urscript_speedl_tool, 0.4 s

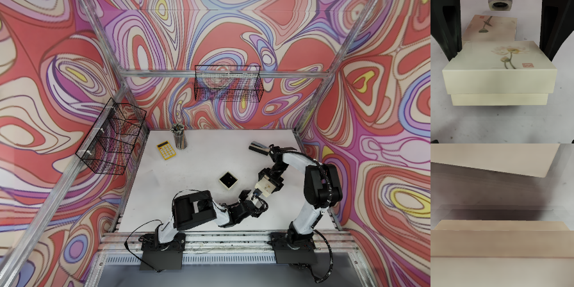R 288 846 375, -28 92 -26, 69 0 -73, 86. L 224 850 309, 68 40 62, 68 0 -74, 91. Camera 907, 0 78 63, 100 0 0

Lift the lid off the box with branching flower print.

speedl(in_tool([0.001, 0.001, -0.001, 0.00, 0.00, 0.00]), a=5) # right
rq_move(20) # right
speedl(in_tool([0.001, 0.001, -0.001, 0.00, 0.00, 0.00]), a=5) # left
rq_move(0) # left
